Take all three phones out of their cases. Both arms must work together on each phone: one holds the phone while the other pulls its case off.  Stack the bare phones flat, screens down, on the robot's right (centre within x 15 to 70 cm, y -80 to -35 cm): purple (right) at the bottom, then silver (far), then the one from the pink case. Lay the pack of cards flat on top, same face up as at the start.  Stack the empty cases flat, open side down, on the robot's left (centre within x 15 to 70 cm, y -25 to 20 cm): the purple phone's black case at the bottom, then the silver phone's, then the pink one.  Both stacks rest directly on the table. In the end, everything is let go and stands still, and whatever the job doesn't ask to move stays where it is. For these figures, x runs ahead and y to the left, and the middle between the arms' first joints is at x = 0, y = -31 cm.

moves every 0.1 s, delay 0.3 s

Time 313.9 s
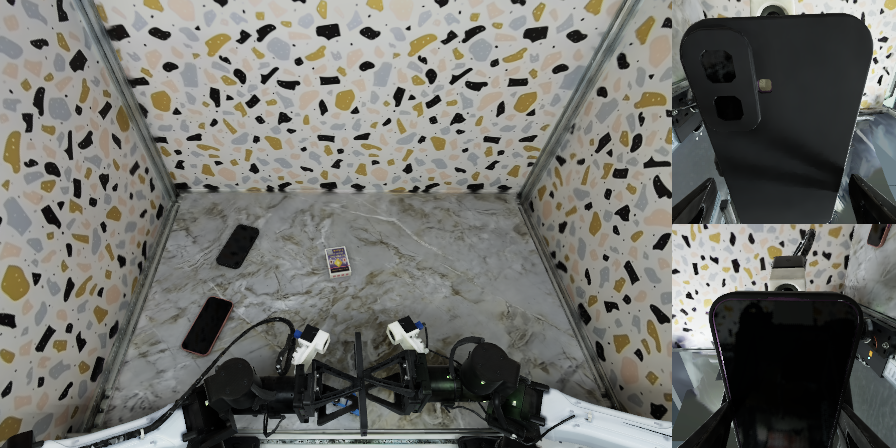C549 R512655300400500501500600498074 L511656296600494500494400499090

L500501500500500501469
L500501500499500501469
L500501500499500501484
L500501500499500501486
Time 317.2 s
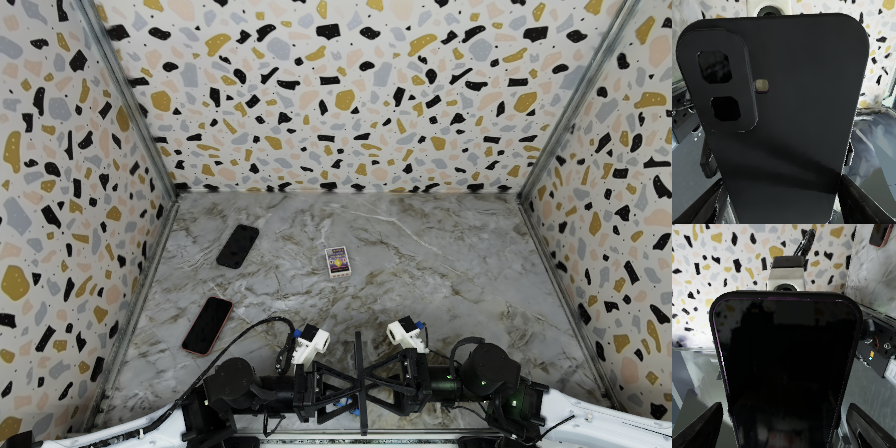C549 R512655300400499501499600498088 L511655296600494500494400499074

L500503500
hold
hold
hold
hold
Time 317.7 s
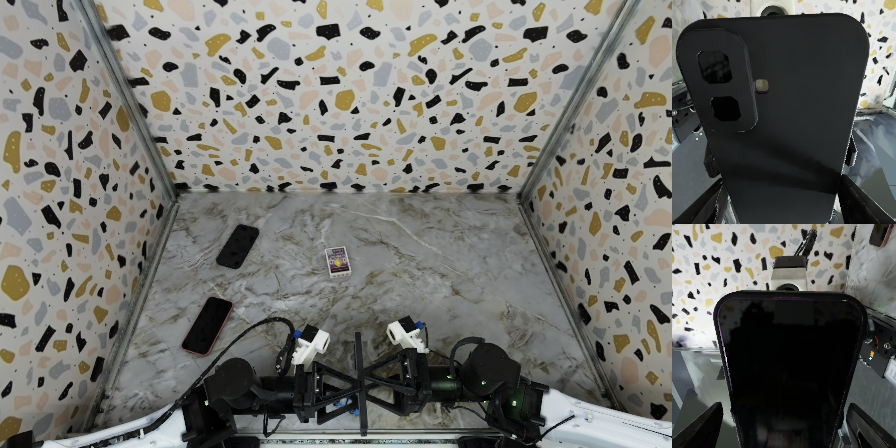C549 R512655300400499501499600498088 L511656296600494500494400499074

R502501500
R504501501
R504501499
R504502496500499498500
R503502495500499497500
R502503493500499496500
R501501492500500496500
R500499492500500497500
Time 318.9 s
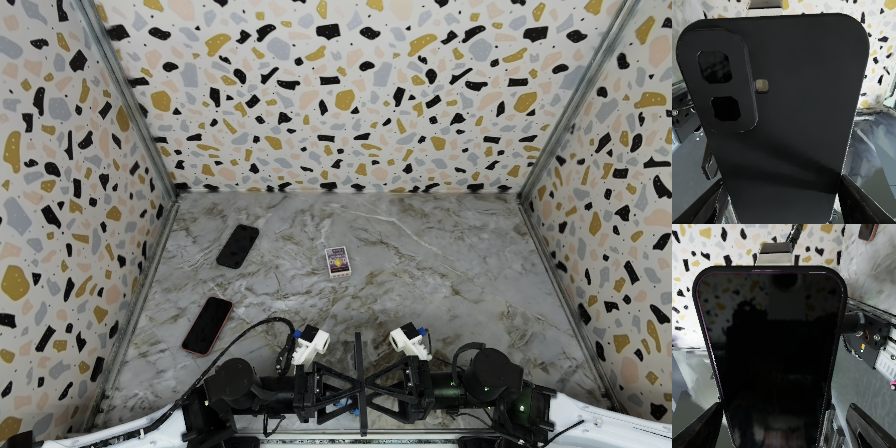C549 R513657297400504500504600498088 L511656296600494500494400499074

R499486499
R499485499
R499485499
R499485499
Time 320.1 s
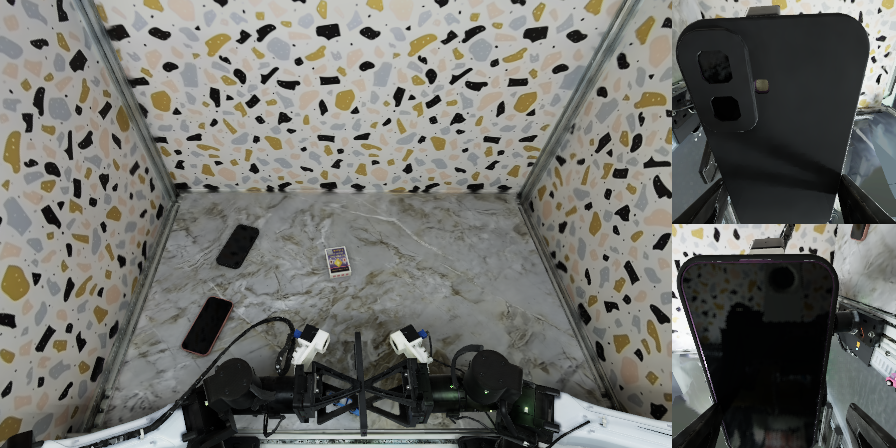C549 R513657296400507501507600497088 L511655296600493500493400498074

R500494500 L500503500
R500495500 L501503500
R500495500 L501503500
R500495500 L501503500
R500495500 L500503500
hold
R500513501499501495500 L500493500
R500517501498500494500 L500491500502500497490
R500517500498500494500 L500491500502500497490
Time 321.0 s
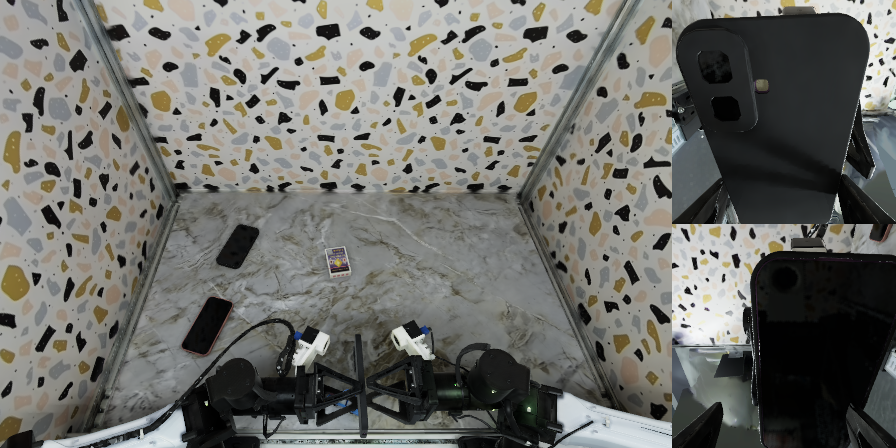C549 R513652296400501501501600500088 L511658296600497500497400500074

R500516500498500494500 L499491500502500497490
R500515500498500494500 L499491500502500497490
R500512500498500496500 L500491500502500497490
R500509500499500497500 L500492500501500497490
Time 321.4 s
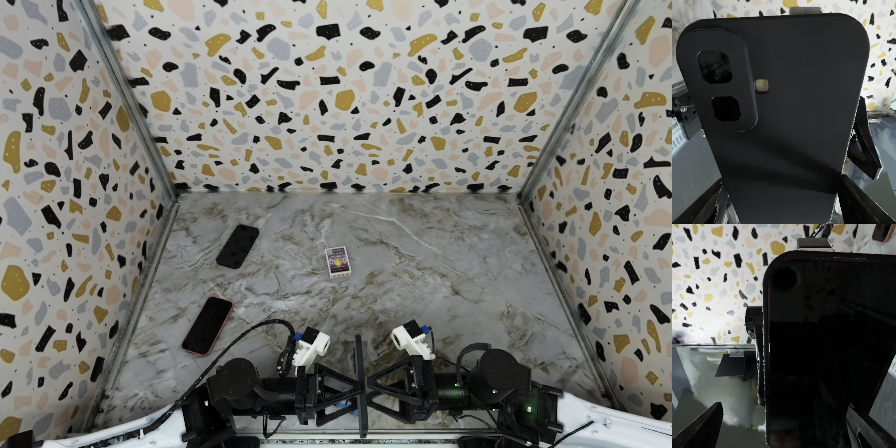C549 R513652296400501501501600500088 L511658296600498500498400501074

R500506500 L500492500501500497490
R500505500 L500494500
R500504500 L500496500
R500503500 L500498500
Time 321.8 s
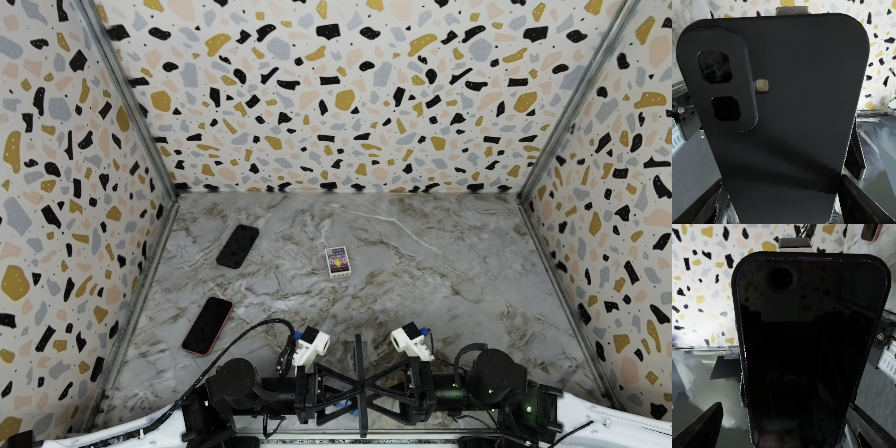C549 R513654296400504501504600499088 L511657296600496500496400500074

hold
hold
hold
R500497500
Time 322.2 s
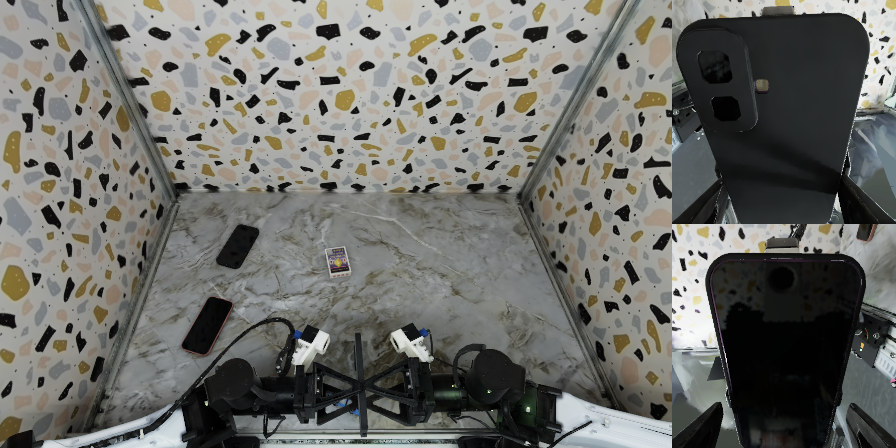C549 R513655296400506501506600498088 L511656296600495500495400499074

R500496500
R499494500
R499492500
R499490500
R499488500
R499484500
R499481500
R499481500501500503500
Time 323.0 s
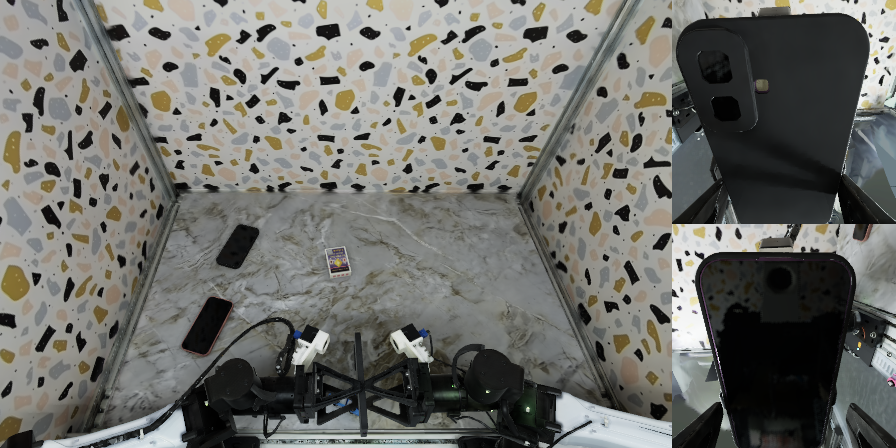C549 R513657296400507501507600498088 L511656296600495500495400499074

R499482500501500503500
R499484500501500503500
R499484500501500503500
R499483500501500503500
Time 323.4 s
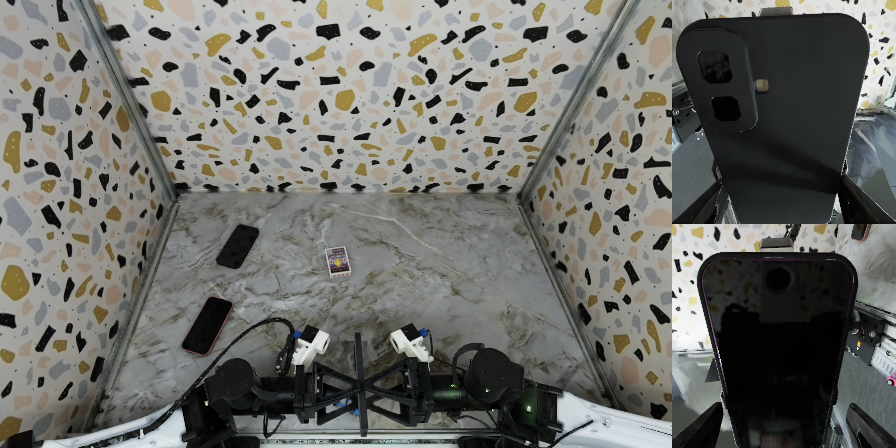C549 R513656296400508501508600498088 L511656296600495500495400499074

R499486500501500503500
R500492500
R500498500
hold
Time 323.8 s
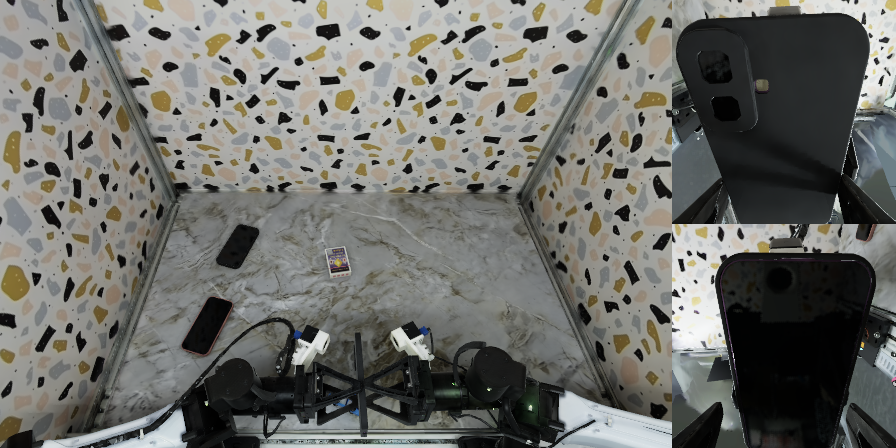C549 R513653296400506501506600498088 L511656296600495500495400499074

hold
R500497500
R500495500
R500494500
R500494500
R500495500
R500496500
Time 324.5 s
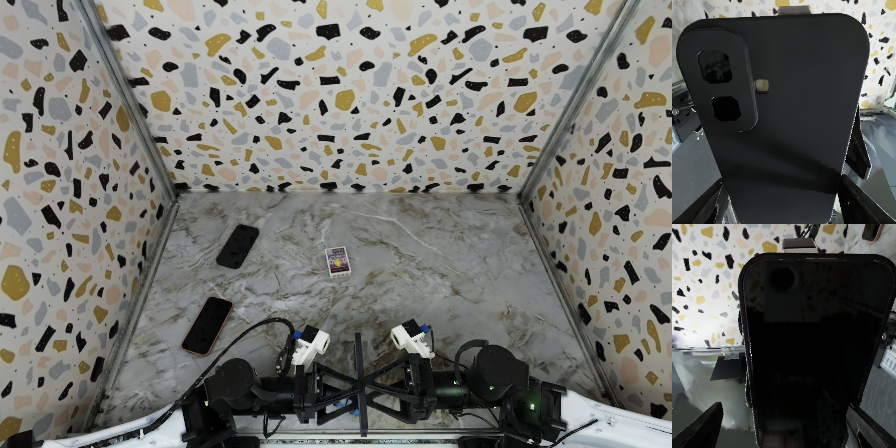C549 R512651296400505501505600499088 L511656296600494500494400499074

R500497500
hold
hold
hold
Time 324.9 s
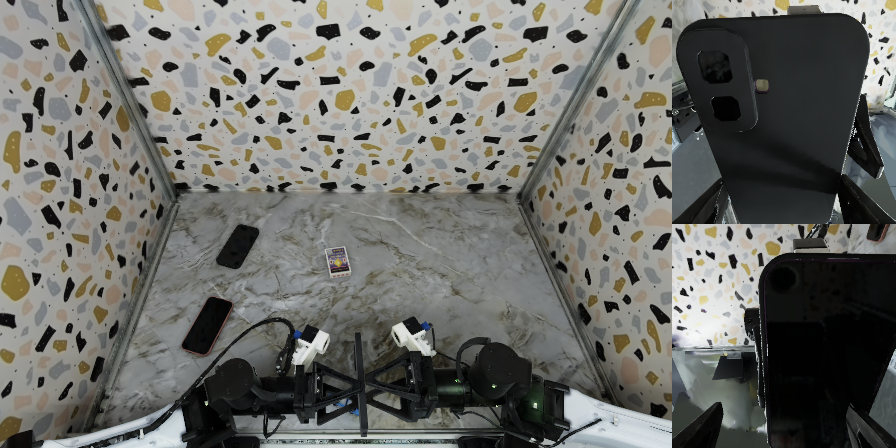C549 R512649296400505501505600499088 L511656296600494500494400499074

hold
hold
hold
hold
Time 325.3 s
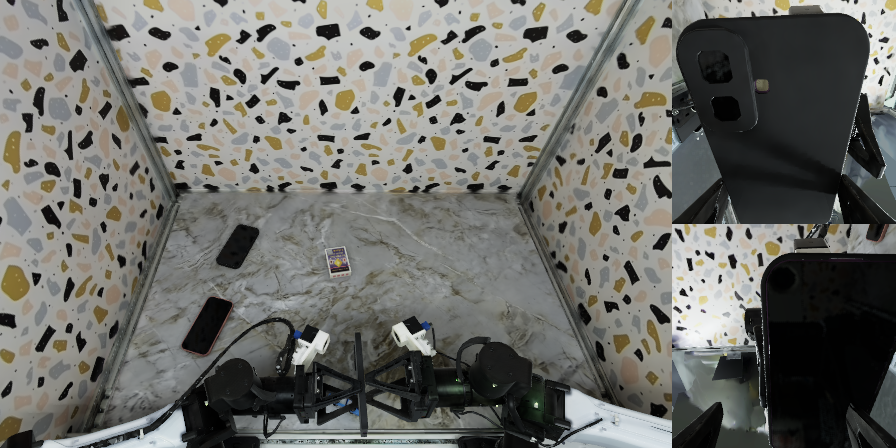C549 R512649296400505501505600499088 L511656296600494500494400499074

R501502500
R502503500
R502507500
R502510500500500501500
R502510500
R502513500
R502514500
R502513500
R502513500500500502500
R502513500
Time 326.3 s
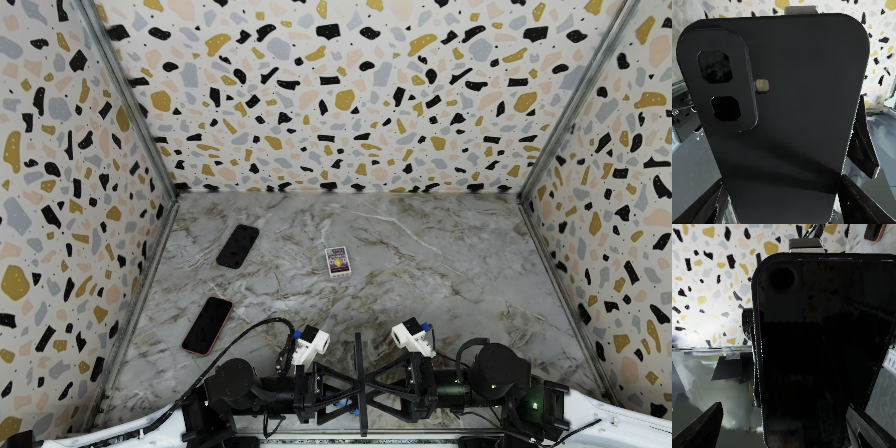C549 R512650296400505501505600499088 L511656296600494500494400499074

R502511500
R502508500
R502506500
R502506500
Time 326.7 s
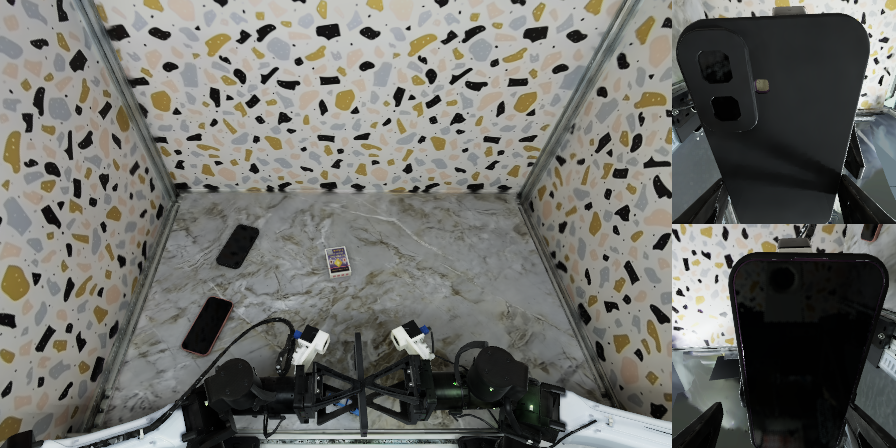C549 R513653296400505501505600499088 L511656296600494500494400499074

R502507500
R502508500
R502506500
R501502500
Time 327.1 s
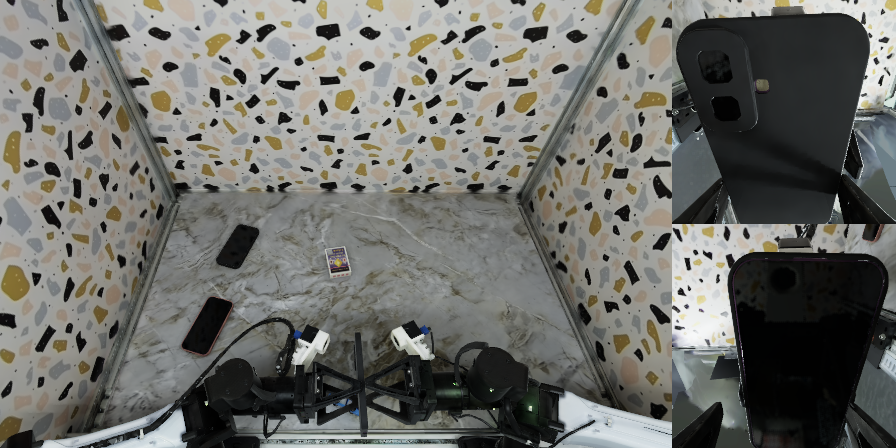C549 R513653296400504501504600499088 L511656296600494500494400499074

hold
hold
hold
hold
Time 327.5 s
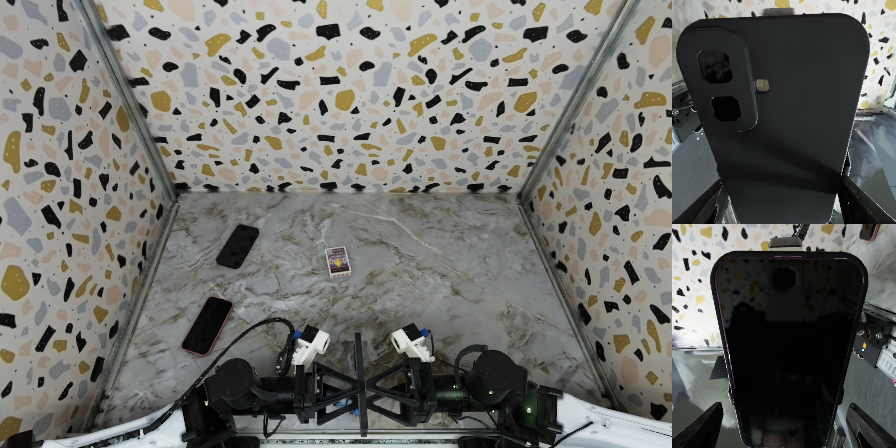C549 R513655296400504501504600499088 L511656296600494500494400499074

hold
R500503500
R500504500
R500503500
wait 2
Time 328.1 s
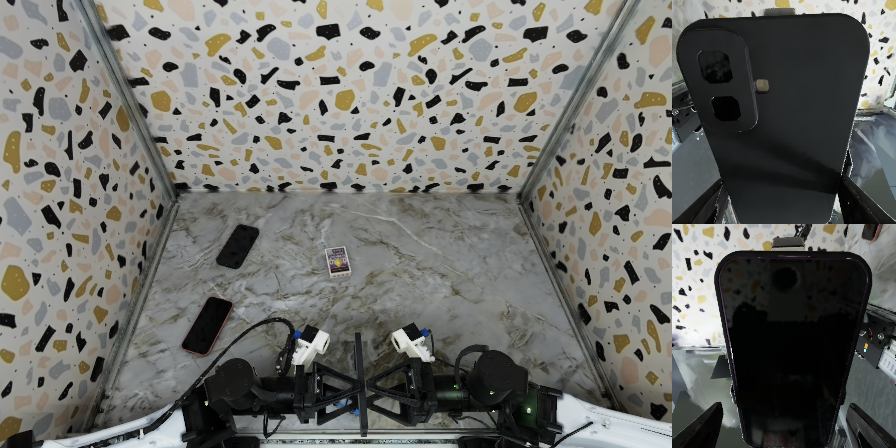C549 R513655296400504501504600499088 L511656296600494500494400499074

hold
R499500500
R497500500500500501500
R496500500
R496501501500500502500
R497501500
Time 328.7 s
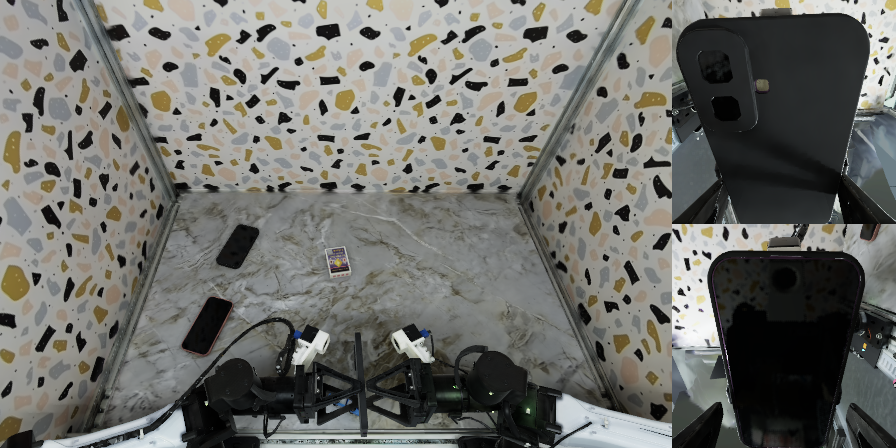C549 R513655296400503501503600499088 L511656296600494500494400499074

R498501500
hold
hold
hold
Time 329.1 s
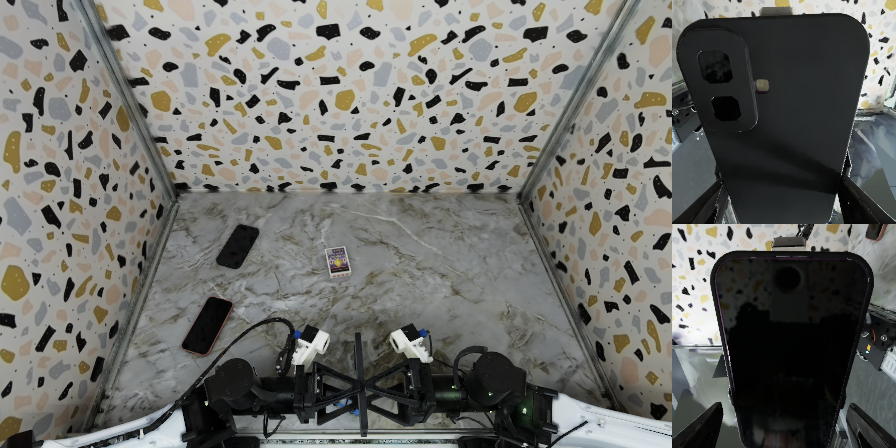C549 R512655296400502501502600499088 L511656296600494500494400499074

hold
hold
R499502501
hold
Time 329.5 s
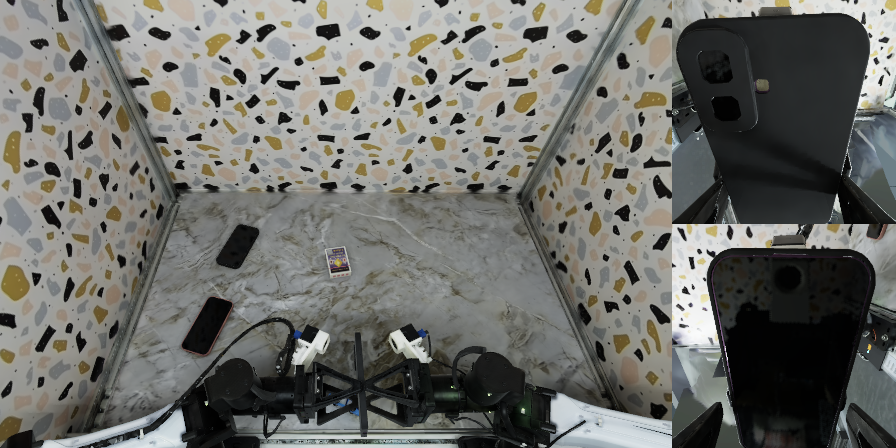C549 R512655296400501500501600499088 L511656296600494500494400499074

hold
hold
hold
R500500500500500500472
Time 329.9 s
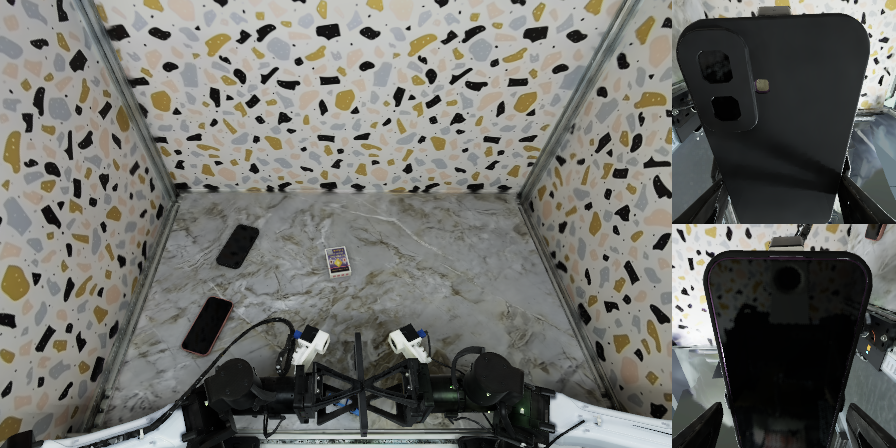C549 R512655296400501501501600499088 L511656296600494500494400499074

R500500500500500499472
R500500500500500499485
R500500500500500500488
R500500500500500500488
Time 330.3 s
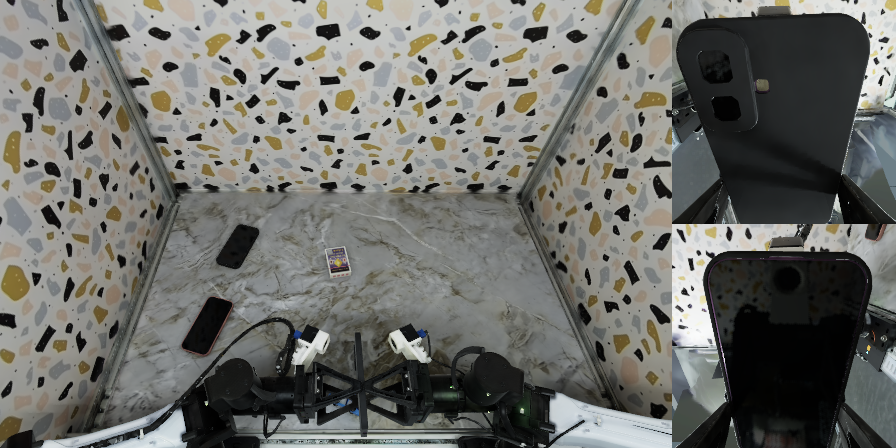C549 R512655296400501501501600499074 L511656296600494500494400499074

R500500500500500500488
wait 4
L498500500
L496500500
L494501500
L493503500
L492503501
L491504501
R503500500 L493504501
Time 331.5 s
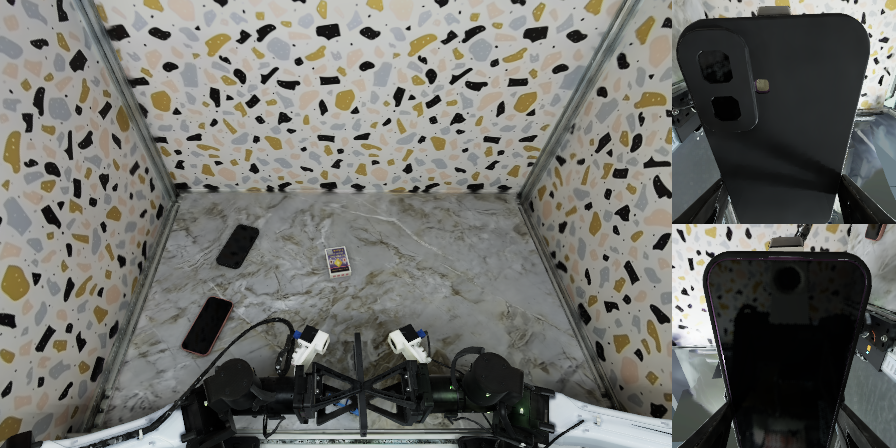C549 R512655296400501501501600499073 L511656295600495500495400499074

R503500500 L493503501
R504500500 L494503501
R504500500 L494503502
R504500501 L494503502
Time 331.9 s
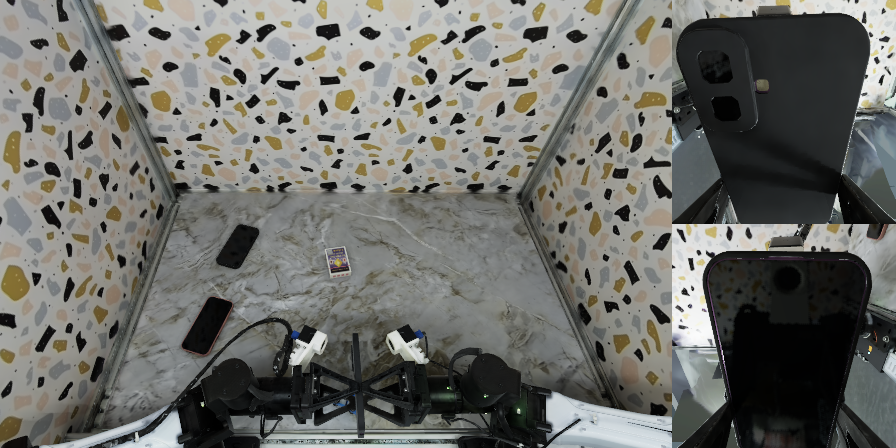C549 R511655296400501501501600499073 L510656295600495500495400499074

R504500501 L495503502
R505500501 L495503502
R505500501 L495503502
R505500500 L495503502
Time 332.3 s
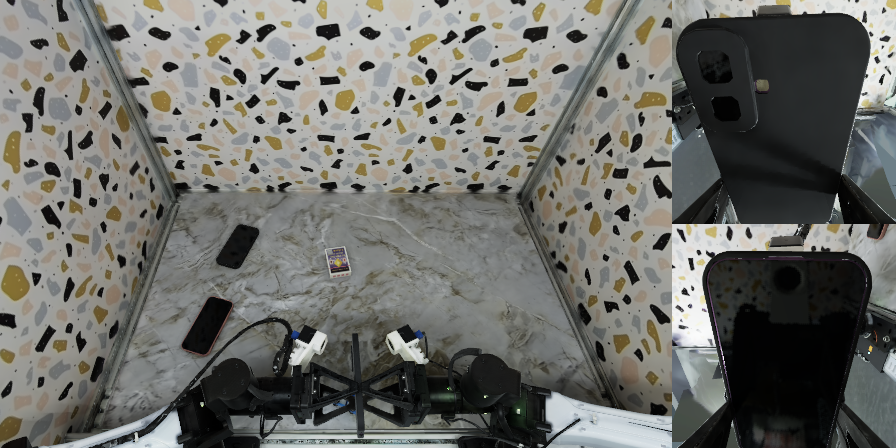C549 R511655296400501501501600499073 L510656295600495500495400499074

R505500500 L495503502
R505500501 L495503502
R505500501 L495503502
R505500501 L495503502
R505500501 L493504502
R505500500 L491504502
R504500501 L489504502
R505500501 L487504502
R505500501 L487504502
R506500500 L488504502
R506500500 L489504502
R506500501 L489504502
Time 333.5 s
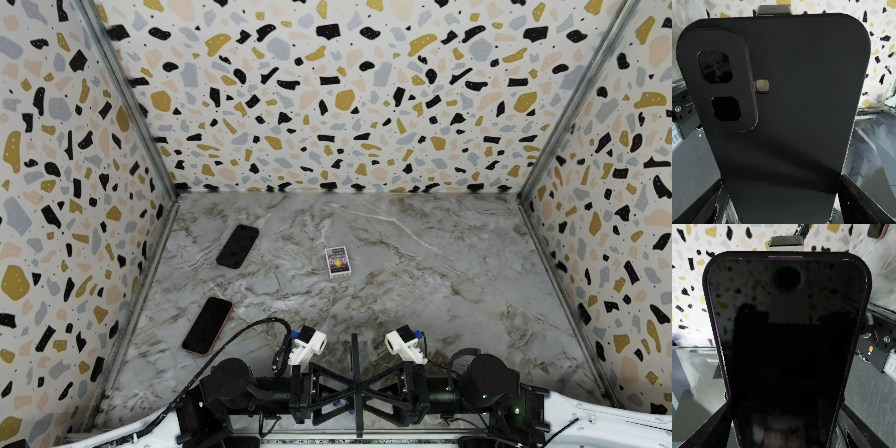C549 R510656296400501501501600499073 L509656295600495499495400499074

R506500501 L489504502
R506500501 L489504502
R506500501 L489503502
R506500501 L489504502
R507500501 L489504502
R507500501 L489504502
R507500501 L489503502
R507500501 L489503502
R507500501 L489504502
R507500501 L492503502
R507500501 L494503502
R507500501 L497503502
R507500501 L499503502
R507500501 L501503503
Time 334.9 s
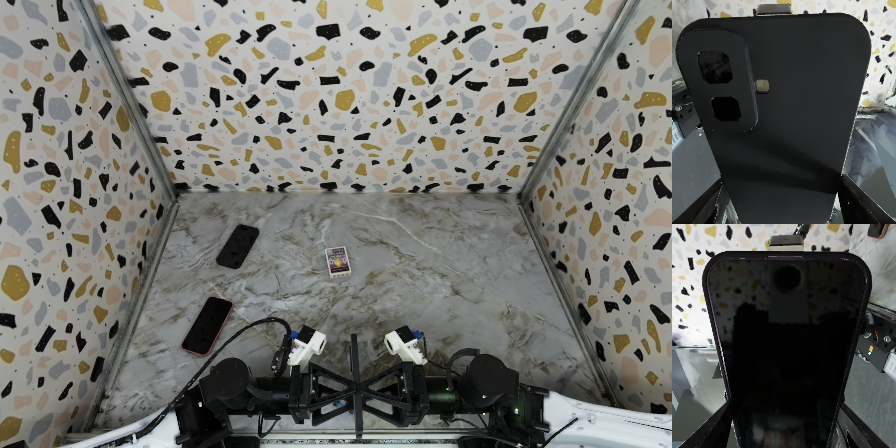C549 R510656296400501501501600499073 L509656295600495499495400499074

R506500501 L504502503
R506500501 L503502502
R504500501 L501502502
R504500501 L499500502
R503500501 L499501502
R503500501 L499502502
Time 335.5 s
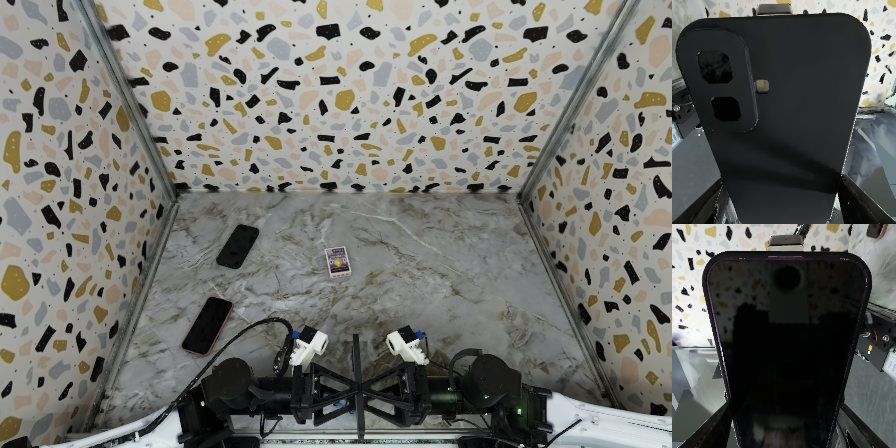C549 R511655296400501501501600499073 L510656295600495499495400500074

R502500501 L499503502
R502500501 L499502502
R502500501 L499503502
R502500501 L499503502
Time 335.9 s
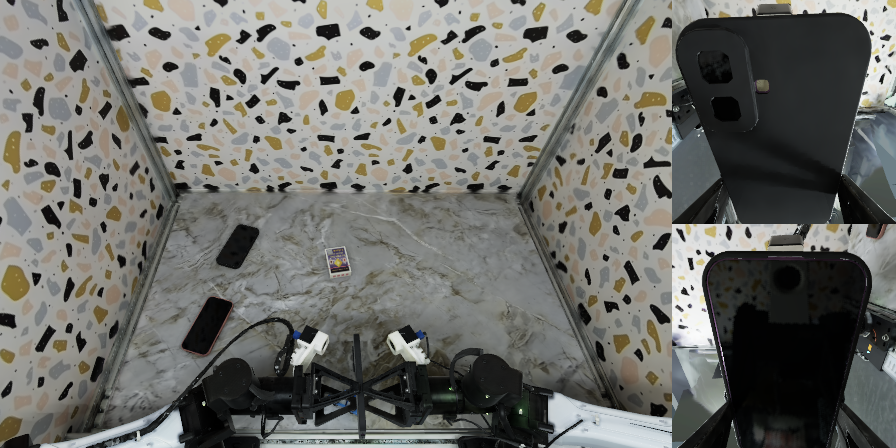C549 R511655296400501501501600499073 L510656295600495499495400500074

R502500501 L499503501
R502500501 L499503501
R502500501 L499503502
R502500501 L499503502
L499503502
L502503501
L504503501
L507501501
L508499502
L509499502
R498500500 L510499502
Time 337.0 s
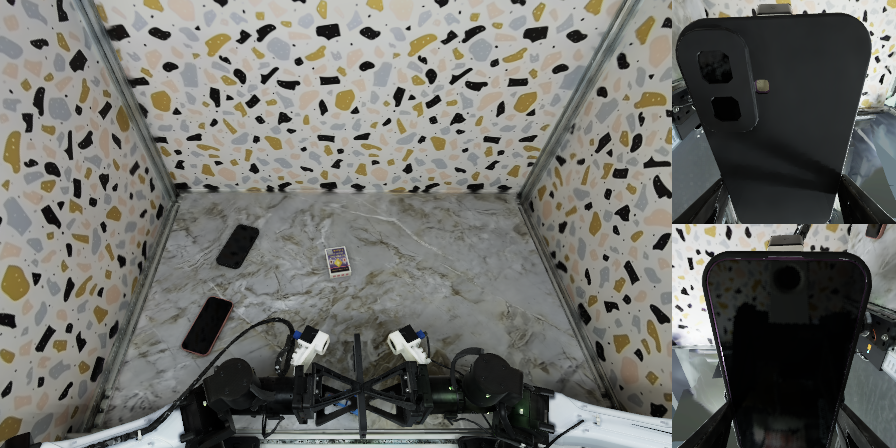C549 R512655296400501501501600499073 L511656295600495499495400500074

R497498500 L508499502
R495497499 L506499502
R495497500 L505499502
R495497500 L505499501
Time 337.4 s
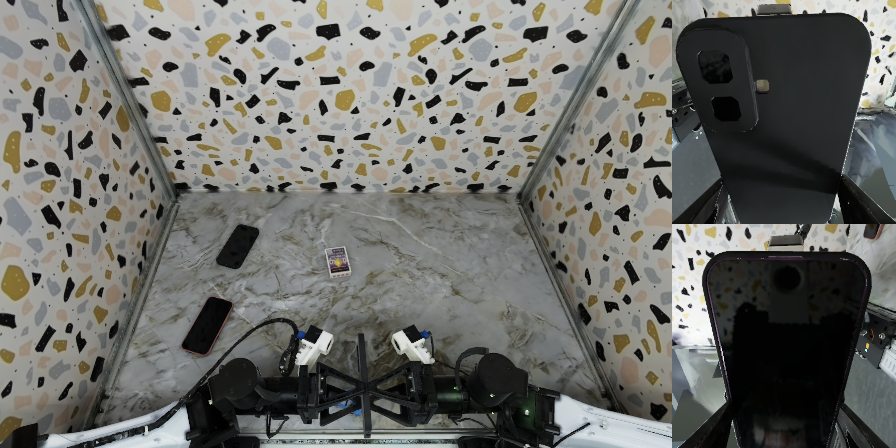C549 R513655296400502501502600498073 L512656295600495499495400500074

R495497500 L505499501
R494497500 L505499501
R494497500 L505499501
R494497500 L505499501
R494497500 L505499501
R494497500 L505499501
R494497500 L505499501
R494497500 L505499501
R494497500 L505499501
R494497500 L507499501
R494497500 L509498501
R494497500 L511498501
R494497500 L512498501
R493497500 L511498501
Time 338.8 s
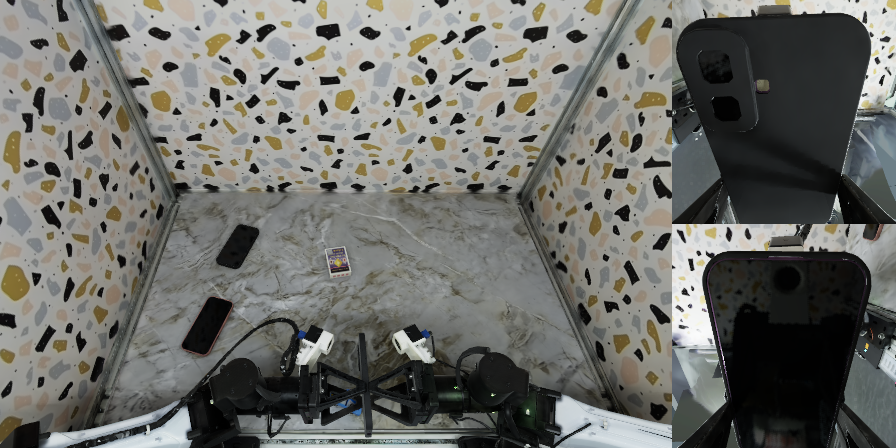C549 R514655296400502501502600498073 L513656295600494500494400500074

R493497499 L511498500
R492497498 L510498500
R492497498 L510498499
R492497498 L510498499
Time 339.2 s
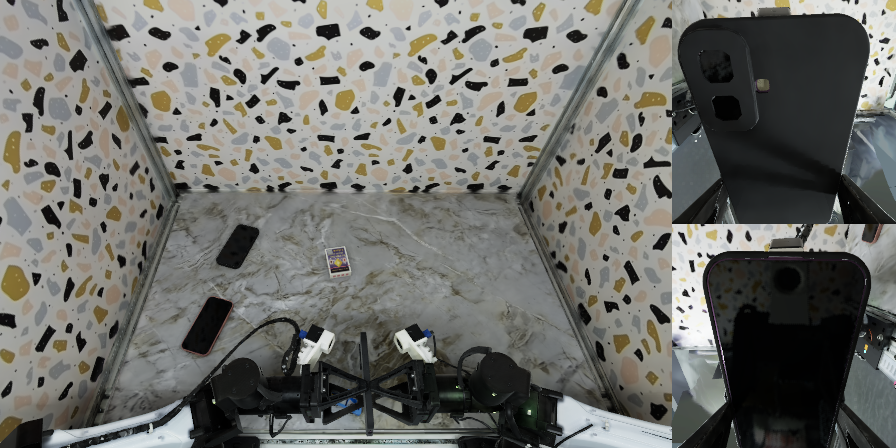C549 R514655297400502502502600499073 L513656296600494500494400500074

R492497498 L510498499
R492497498 L509498499
R492497498 L509498499
R492497498 L509498499
R492497498 L509498499
R492497497 L509498498
R492497497 L509498498
R492497497 L509498498
R492497497 L507498498
R492497497 L504498498
R492497497 L502499498
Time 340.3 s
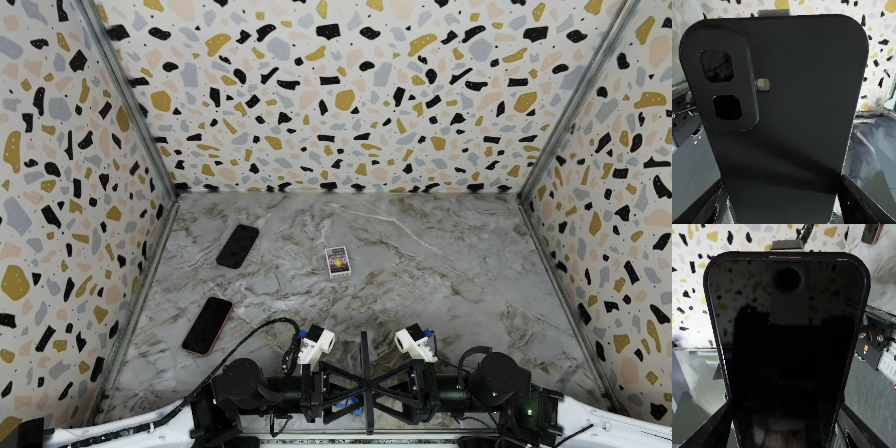C549 R514655297400502502502600499073 L514656296600494501494400499074

R492497497 L499499498
R492497497 L497499498
R492497497 L495499498
R493497497 L494500499
R494497498 L493501498
R496497498 L496503499
